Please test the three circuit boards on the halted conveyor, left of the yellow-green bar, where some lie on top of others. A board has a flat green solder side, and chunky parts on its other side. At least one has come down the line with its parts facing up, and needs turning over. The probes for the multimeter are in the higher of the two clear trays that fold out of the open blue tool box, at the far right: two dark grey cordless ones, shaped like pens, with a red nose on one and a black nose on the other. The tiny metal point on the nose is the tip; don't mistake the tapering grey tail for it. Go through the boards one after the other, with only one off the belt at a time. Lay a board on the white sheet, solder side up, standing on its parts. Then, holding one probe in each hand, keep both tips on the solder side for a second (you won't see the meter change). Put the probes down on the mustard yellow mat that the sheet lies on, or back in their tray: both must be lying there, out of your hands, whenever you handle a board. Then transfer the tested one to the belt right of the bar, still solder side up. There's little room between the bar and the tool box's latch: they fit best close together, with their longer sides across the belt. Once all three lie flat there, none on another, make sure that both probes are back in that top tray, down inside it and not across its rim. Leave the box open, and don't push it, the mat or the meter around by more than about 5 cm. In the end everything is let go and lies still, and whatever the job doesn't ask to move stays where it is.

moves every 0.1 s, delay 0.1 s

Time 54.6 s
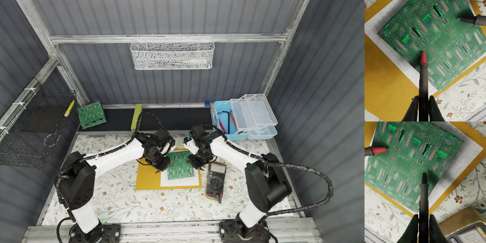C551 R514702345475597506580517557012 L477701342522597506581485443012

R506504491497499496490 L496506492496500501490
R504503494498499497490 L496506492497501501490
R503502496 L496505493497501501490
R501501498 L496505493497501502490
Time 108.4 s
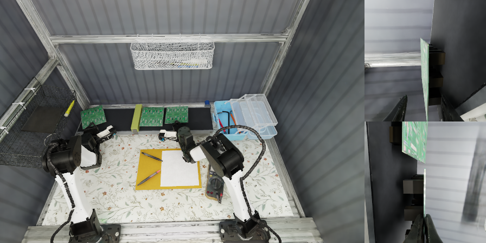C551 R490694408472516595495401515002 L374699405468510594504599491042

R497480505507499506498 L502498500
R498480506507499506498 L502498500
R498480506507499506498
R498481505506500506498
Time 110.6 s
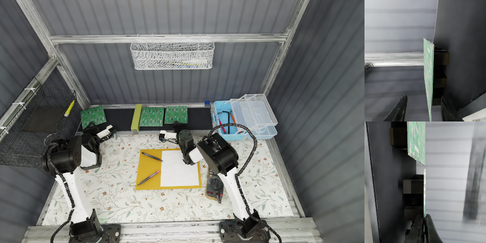C551 R490697410471508595501400508009 L374698405468508594503600493042

R500507499499500499526
R501512498497500498500
R501515498496500497500
R501515498496500497500
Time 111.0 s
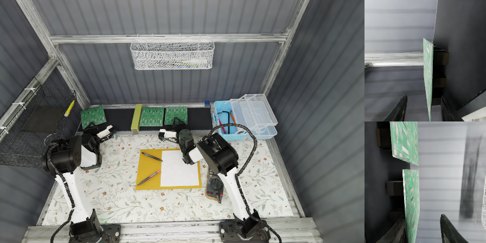C551 R489694410471504596503400505042 L374698405468508594503600492042

R501515498496500497500
R501513498496500497500
R501510498497500498500
R501509498497500498500
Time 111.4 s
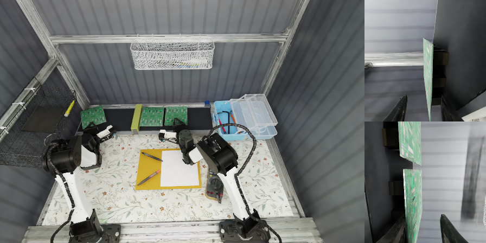C551 R489696410471506596502400506042 L374698405468508594503600492042

R501508498497500498500
R501507498497500498500
R501506498
R501504498
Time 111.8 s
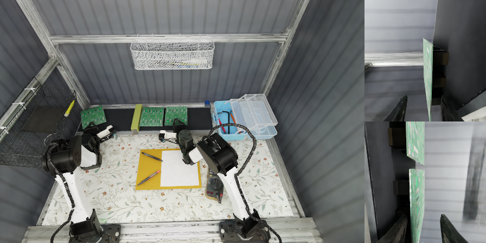C551 R489697410471508595501400508042 L374699405468508594503600492042

R501501499
R500499499
R500498500
R500498500
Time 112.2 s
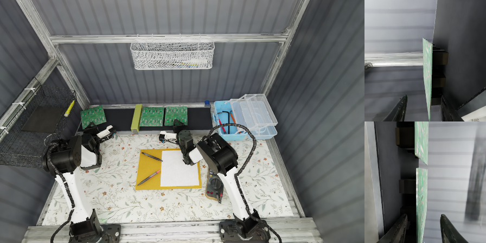C551 R490699410471510595500400510042 L374699405468509594503600492042

R500497500
R500497500
R500497500
R500497500
R500498500
R501497500
R501497500 L498502507499500499500
R500497500 L496503513498500499500
R500496501 L495502519
R500496501 L494500522
R500496501 L496500515
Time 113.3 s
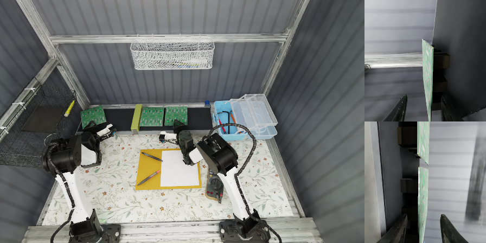C551 R490699409471510595499401510042 L373699408468510594504600491042

R499497500 L498500508500500500500
R500497501 L499500504500500500460
R500497501 L499498504501500500460
R500497501 L499498504501500500480
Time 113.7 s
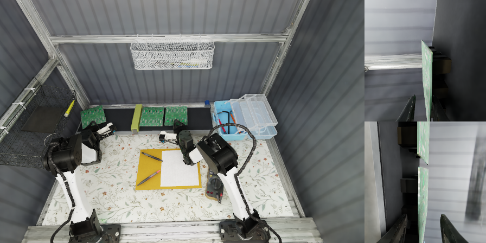C551 R490699409471510595499401510042 L373699410468510594504599490011

R499497500 L499499504
R499497500 L500500503
R499497500 L499500503
R508499484500501500500 L501493498496500499498
